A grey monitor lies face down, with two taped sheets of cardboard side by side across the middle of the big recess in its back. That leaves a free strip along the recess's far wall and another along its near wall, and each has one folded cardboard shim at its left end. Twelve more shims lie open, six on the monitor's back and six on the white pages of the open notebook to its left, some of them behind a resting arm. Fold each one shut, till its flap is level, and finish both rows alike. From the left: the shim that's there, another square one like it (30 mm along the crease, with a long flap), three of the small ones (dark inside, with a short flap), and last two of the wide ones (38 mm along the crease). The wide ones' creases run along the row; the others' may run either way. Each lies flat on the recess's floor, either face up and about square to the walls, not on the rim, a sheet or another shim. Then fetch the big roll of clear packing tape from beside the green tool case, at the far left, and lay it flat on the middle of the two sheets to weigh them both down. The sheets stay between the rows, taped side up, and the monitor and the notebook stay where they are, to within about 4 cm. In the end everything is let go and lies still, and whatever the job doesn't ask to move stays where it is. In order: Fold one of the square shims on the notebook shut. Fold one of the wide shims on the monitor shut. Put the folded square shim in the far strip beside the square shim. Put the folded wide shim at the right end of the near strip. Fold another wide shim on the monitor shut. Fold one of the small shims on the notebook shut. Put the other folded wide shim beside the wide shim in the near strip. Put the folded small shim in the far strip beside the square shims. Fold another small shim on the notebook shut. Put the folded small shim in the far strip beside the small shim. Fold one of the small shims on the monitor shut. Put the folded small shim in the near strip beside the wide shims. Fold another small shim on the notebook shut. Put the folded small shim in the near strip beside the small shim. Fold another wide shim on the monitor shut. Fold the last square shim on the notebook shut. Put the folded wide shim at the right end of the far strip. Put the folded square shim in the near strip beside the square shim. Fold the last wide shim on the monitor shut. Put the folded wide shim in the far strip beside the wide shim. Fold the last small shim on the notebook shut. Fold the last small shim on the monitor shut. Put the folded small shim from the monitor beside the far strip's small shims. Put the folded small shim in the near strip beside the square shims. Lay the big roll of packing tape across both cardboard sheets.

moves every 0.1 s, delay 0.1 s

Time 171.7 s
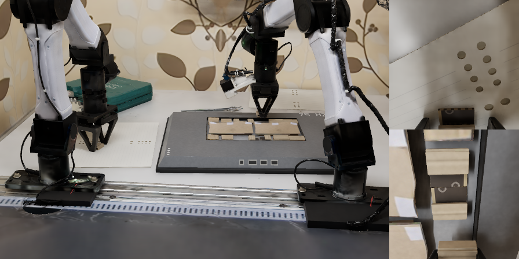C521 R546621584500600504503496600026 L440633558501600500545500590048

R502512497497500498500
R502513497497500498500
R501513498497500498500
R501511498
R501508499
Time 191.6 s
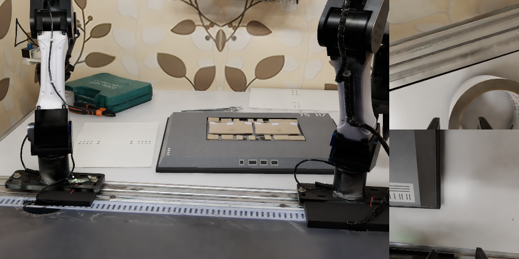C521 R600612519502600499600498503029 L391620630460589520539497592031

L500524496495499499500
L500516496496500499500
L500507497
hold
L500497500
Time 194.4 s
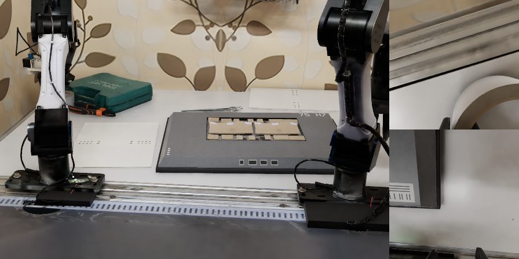C521 R600612519502600499600498503029 L391627628461591515539501592014

L500461502
L500457501
L500456500
L508457495500504500490
L517460490499507499490
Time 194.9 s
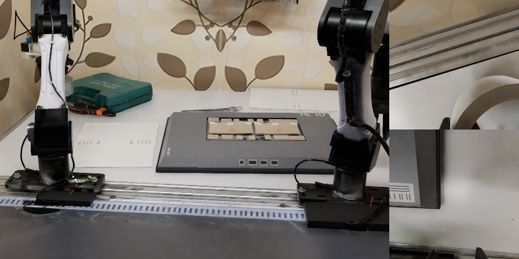C521 R600612519502600499600498503029 L391614630461591516539500592014

L529466486498510498490
L537467486499512498490
L545473485499514497490
L548480485498514497490
L546486485498514497490
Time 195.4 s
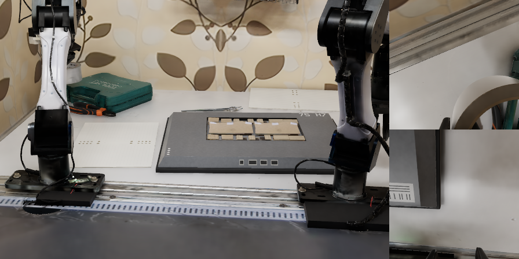C521 R600612519502600499600498503029 L401603624465592518548501587014

L544488485499513498490
L544489485499513498490
L544488487501513498490
L544487489502513498490
L544489488502513498490
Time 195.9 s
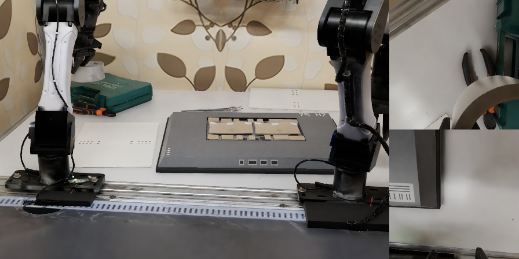C521 R600612519502600499600498503029 L417600617471594520562503578014

L544490489502513498490
L545491489502513498490
L545492490503512498490
L545492489503512497490
L544493489503512497490
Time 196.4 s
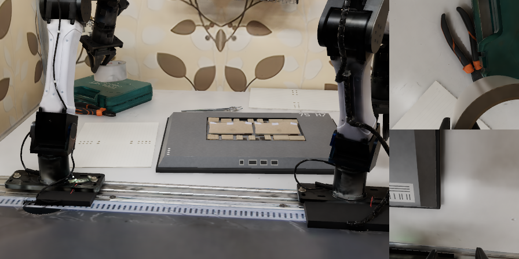C521 R600612519502600499600498503029 L434597610476594523574502567014

L544493489503512497490
L544494489504512498490
L545495489504512498490
L545495489504512498490
L545495489504512498490
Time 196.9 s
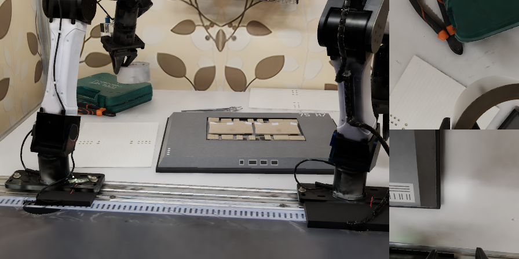C521 R600612519502600499600498503029 L451596603482595527584501554014

L544495489504511498490
L544496488504511498490
L544496488504511497490
L544497488504510497490
L544497488504510497490
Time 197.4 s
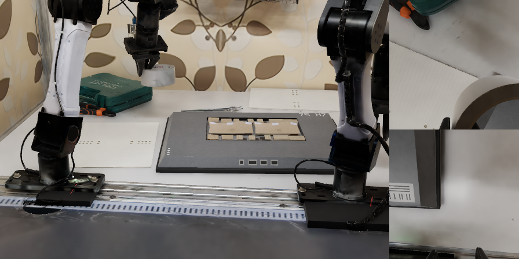C521 R600612519502600499600498503029 L468596597488594531592500538014

L544497488505510498490
L544498488505510498490
L544500489505510498490
L544501489505509499490
L544503490505507499490
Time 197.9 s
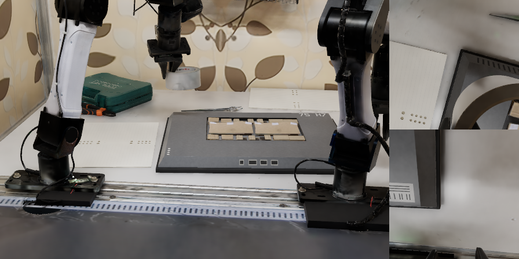C521 R600612519502600499600498503029 L485596589495594534597497523014

L543504491504506500490
L545506493504506500490
L546508495505505500490
L544508494505505500490
L545509493505505500490
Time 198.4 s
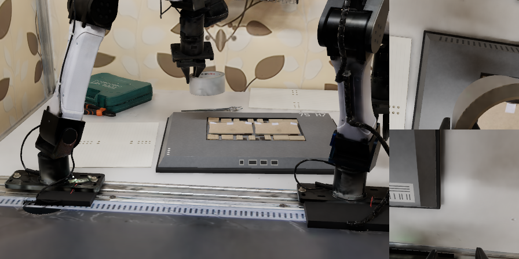C521 R600612519502600499600498503029 L501598582500593536599496511014

L546509493505505500490
L545510494505505500490
L544513493505505500490
L540514494505505500490
L535514496505504500490
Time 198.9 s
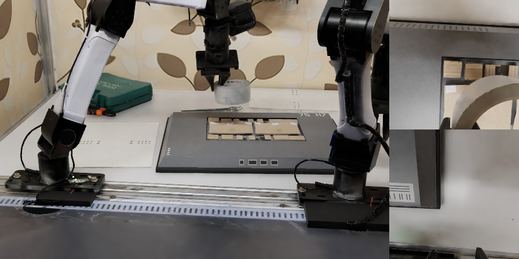C521 R600612519502600499600498503029 L516601576503593538600496501014

L531512498505503500490
L523508501505502500490
L519509502505502500490
L516510503505502500490
L515512503505502500490
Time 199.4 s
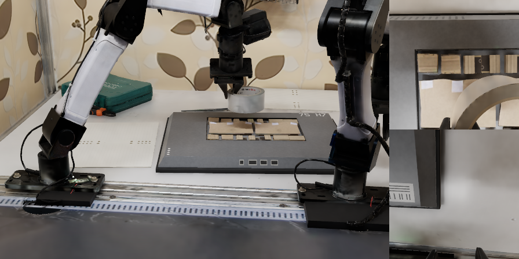C521 R600612519502600499600498503029 L524605573505592539600496496014

L515514502505503500490
L513516502504503500490
L512517501504503501490
L511517501503503502490
L511517501503503502490
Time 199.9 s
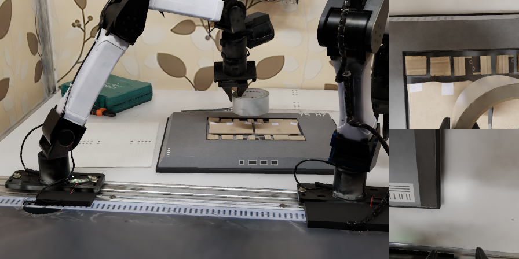C521 R600612519502600499600498503029 L527606572508591541600495494014

L509516500503503502490
L507513501503502502490
L505511501503501502490
L505509502503501502490
L505510502503501502490
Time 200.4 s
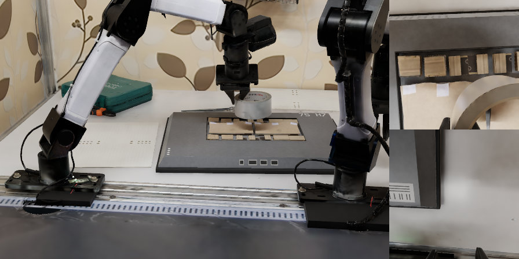C521 R600612519502600499600498503029 L528608572508591542600495492014

L505510501502501502490
L504509501
L502507500
L500502501
hold
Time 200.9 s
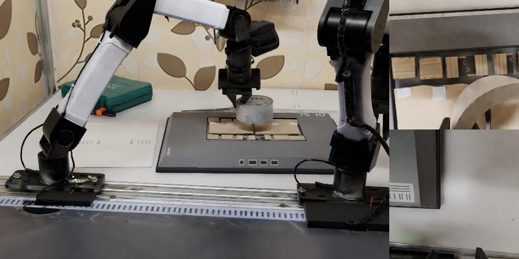C521 R600612519502600499600498503029 L530611572507590543600496491014

hold
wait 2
L499506500499500501490
L500511500499500502490
L500515500499500503490
L500517500498500503490
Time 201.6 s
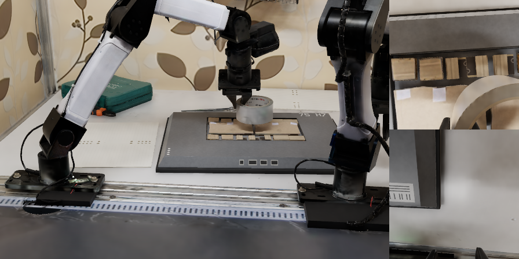C521 R600612519502600499600498503029 L530612572506590543600497491014

L500515500498500503490
L500512500
L500508500
L500505500
L500503500499500500517
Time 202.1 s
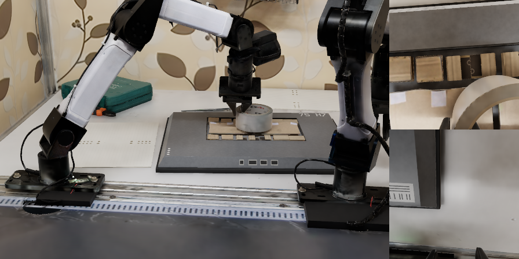C521 R600612519502600499600498503029 L529616572504591542600500491014

L500502500499500501517
L500502500499500501515
hold
hold
hold
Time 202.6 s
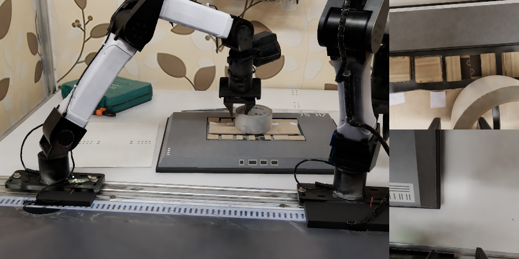C521 R600612519502600499600498503029 L530617572504591542600500491030

L500496500
L499491499
L499479499
L498470498
L497462498
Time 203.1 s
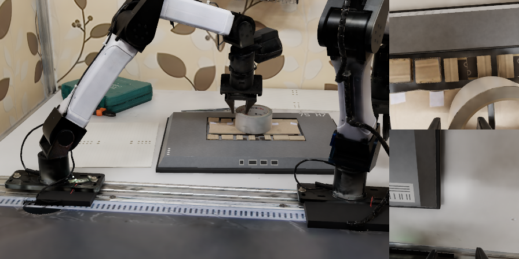C521 R600612519502600499600498503029 L531613573504591542600500491030

L495460497
L492475495498500503500
L491491494497500504500
L490505494497500505500
L493506495497500504500
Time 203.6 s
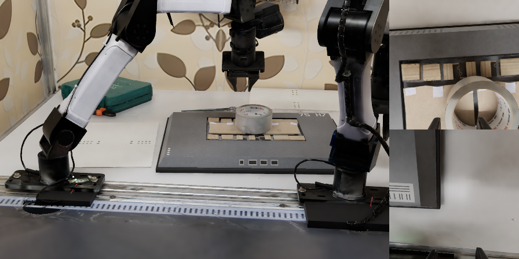C521 R600612519502600499600498503029 L531600574506590543600498491030

L496504496
L497504497
L498502498
hold
hold
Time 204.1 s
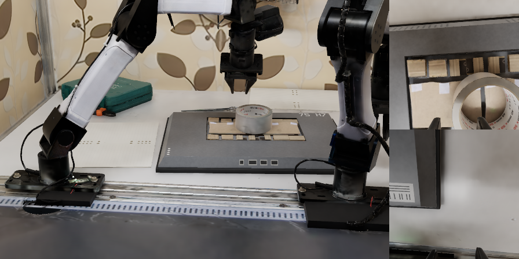C521 R600612519502600499600498503029 L530601573503591542600501491030

hold
hold
hold
hold
hold
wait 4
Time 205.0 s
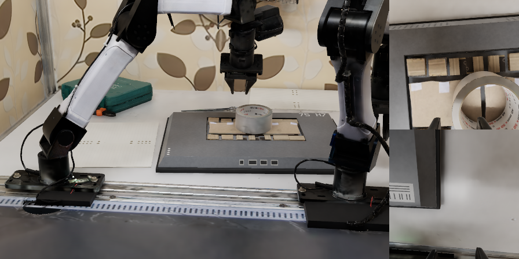C521 R600612519502600499600498503029 L530601573503591541600501491030

hold
hold
hold
hold
hold
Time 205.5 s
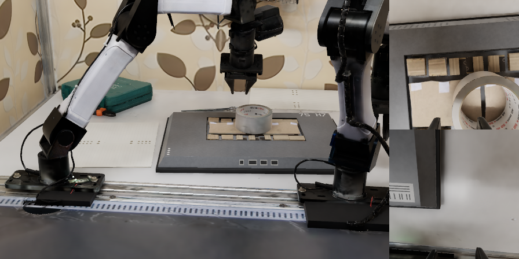C521 R600612519502600499600498503029 L530601573503591541600501491030

done
